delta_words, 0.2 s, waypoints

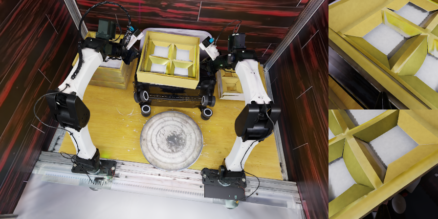R 176 654 576, -67 62 41, 62 16 77, 0. L -105 627 611, 68 61 42, 56 -6 -83, 0. Camera 914, 1 89 46, 100 -1 0

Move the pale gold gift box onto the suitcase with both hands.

R right 12 up 10 near 5 tipaway 3 L left 6 up 4 near 3 tipnear 2 cw 3 tipright 2
